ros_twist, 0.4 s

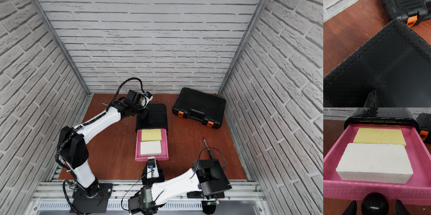R 101 -18 156, 93 11 -35, 12 -99 2, 44. L 412 27 201, 52 -44 -73, -65 -76 -1, 0. Camera -116 -56 882, 63 -1 -78, 0 -100 1

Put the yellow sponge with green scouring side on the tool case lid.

right_twist: {linear: {x: -0.002, y: 0.023, z: 0.130}, angular: {x: -0.48, y: 0.34, z: 0.53}}
right_gripper: {position: 0.039}
left_twist: {linear: {x: 0.000, y: 0.000, z: 0.000}, angular: {x: 0.00, y: -0.01, z: 0.00}}
left_gripper: {position: 0.000}
